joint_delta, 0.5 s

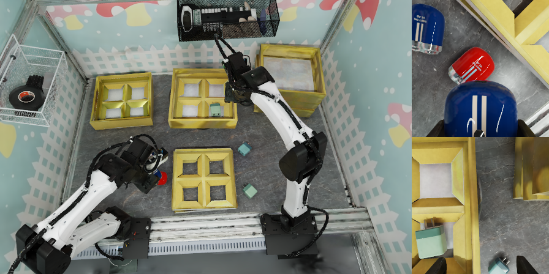R joints 28 112 117 -69 15 29, 427 -130 234, 47 -4 -88, -9 -100 0, 56. L joints -34 57 46 -65 1 12, 154 200 123, 18 -15 -97, -70 -71 -2, 55. Camera -121 2 979, 45 -1 -89, -2 -100 0

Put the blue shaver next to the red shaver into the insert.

R413434381605496426499 L498609652497493410489
